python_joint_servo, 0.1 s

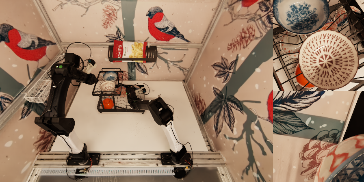R joints 39 132 86 31 41 86, 538 -11 126, 98 -5 -21, -22 -23 -95, 5. L joints 0 101 125 -80 23 18, 396 235 343, 51 -38 -77, -46 -88 13, 18. Camera -139 -32 861, 65 -1 -76, 0 -100 1
right.servo_j([0.675, 2.299, 1.498, 0.534, 0.709, 1.503])
right.gripper.move(0.005)
left.servo_j([-0.002, 1.754, 2.188, -1.399, 0.404, 0.308])
left.gripper.move(0.018)

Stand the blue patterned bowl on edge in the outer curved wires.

right.servo_j([0.674, 2.303, 1.525, 0.436, 0.707, 1.539])
right.gripper.move(0.000)
